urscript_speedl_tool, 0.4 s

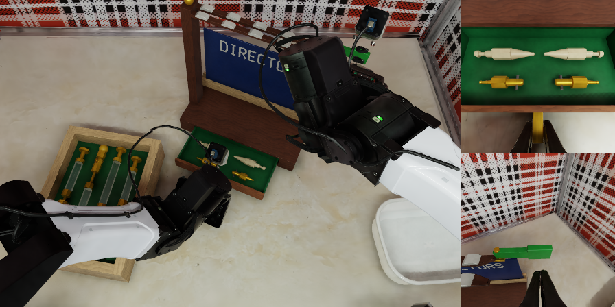R 200 457 390, 44 40 81, 89 -3 -46, 0. L -14 733 310, 28 72 63, 92 0 -40, 9. Camera 755, 2 88 47, 100 -3 0

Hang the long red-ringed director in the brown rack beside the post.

speedl(in_tool([0.002, 0.002, 0.000, 0.00, 0.00, 0.00]), a=5) # right
rq_move(255) # right
speedl(in_tool([-0.001, 0.000, 0.000, 0.01, 0.00, 0.01]), a=5) # left
rq_move(180) # left
